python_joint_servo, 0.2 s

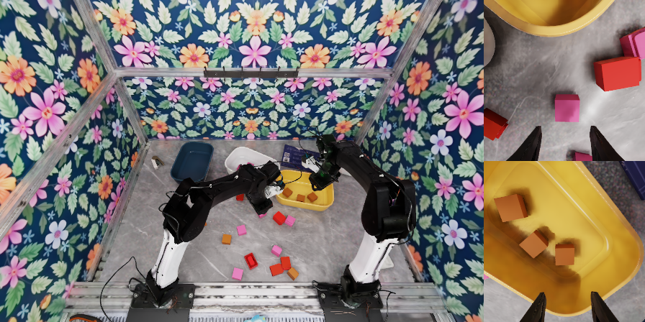R joints 8 105 87 -63 0 -26, 373 -263 114, 13 1 -99, 54 -84 6, 45. L joints -46 119 95 -53 3 13, 302 -27 66, 10 -18 -98, -87 -49 0, 52. Camera -152 50 875, 65 0 -76, 0 -100 0
right.servo_j([0.132, 1.828, 1.511, -1.097, 0.000, -0.454])
right.gripper.move(0.045)
left.servo_j([-0.800, 2.083, 1.653, -0.922, 0.048, 0.226])
left.gripper.move(0.052)

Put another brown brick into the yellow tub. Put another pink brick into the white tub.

left.servo_j([-0.799, 2.090, 1.658, -0.930, 0.046, 0.226])
left.gripper.move(0.051)
